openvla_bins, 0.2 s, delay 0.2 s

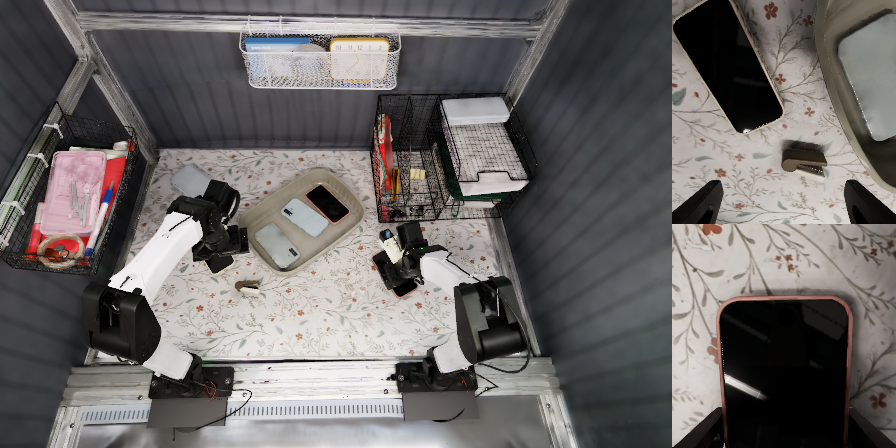R 172 140 1051, -16 25 96, 88 -41 25, 75. L -288 72 945, -6 38 92, 98 -16 13, 83. Camera 992, 2 -50 -87

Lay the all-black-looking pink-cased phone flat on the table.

128 128 128 128 128 128 96 128 128 128 128 128 128 238
